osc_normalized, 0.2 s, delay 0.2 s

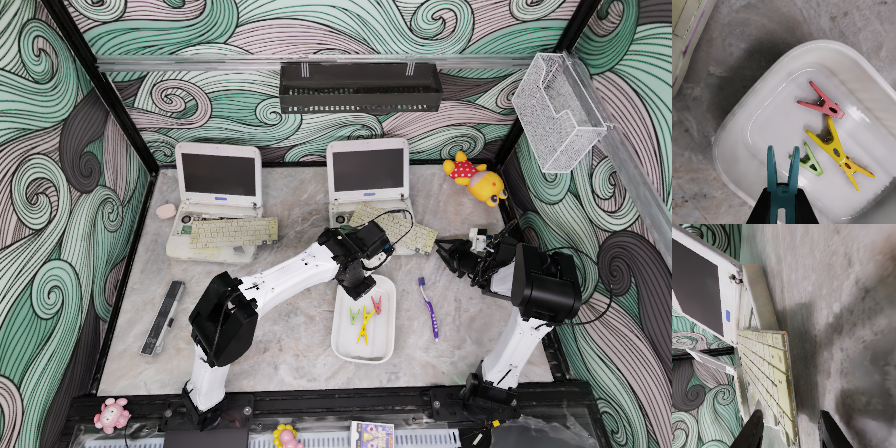R 408 -294 31, 69 60 -40, -25 -32 -91, 34. L 262 -42 115, 13 -20 -97, -83 -56 1, 15. Camera -111 33 987, 53 -3 -84, -3 -100 1

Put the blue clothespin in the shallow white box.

[0.000, 0.000, 0.000, 0.000, 0.000, 0.000, 0.25, 0.002, -0.001, -0.162, -0.008, -0.006, 0.003, 1.00]
